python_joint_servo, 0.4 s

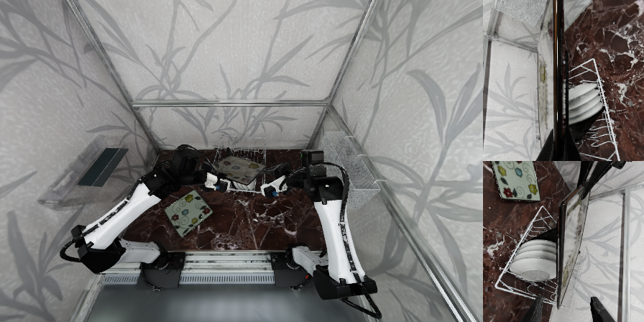R joints 6 63 86 -67 -42 -105, 231 -168 383, 46 73 -50, 52 24 82, 42. L joints -44 77 87 -44 15 72, 250 7 356, 40 -73 -55, -64 20 -74, 7. Camera -127 -72 905, 64 1 -77, 0 -100 -1
right.servo_j([0.100, 1.096, 1.504, -1.164, -0.740, -1.830])
right.gripper.move(0.042)
left.servo_j([-0.762, 1.341, 1.516, -0.773, 0.254, 1.260])
left.gripper.move(0.007)

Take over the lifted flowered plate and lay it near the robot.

right.servo_j([0.231, 1.126, 1.410, -1.002, -0.653, -1.696])
left.servo_j([-0.760, 1.342, 1.518, -0.750, 0.256, 1.260])
left.gripper.move(0.000)
